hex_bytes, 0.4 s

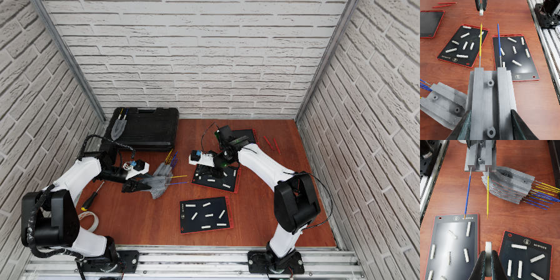R -30 735 422, -70 71 -6, -7 1 100, 5. L -239 754 391, 82 58 5, 7 -1 -100, 42. Camera 910, 1 78 63, 100 -1 0

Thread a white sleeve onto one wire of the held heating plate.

8577F6844800800800FFF800800800800800800FFF
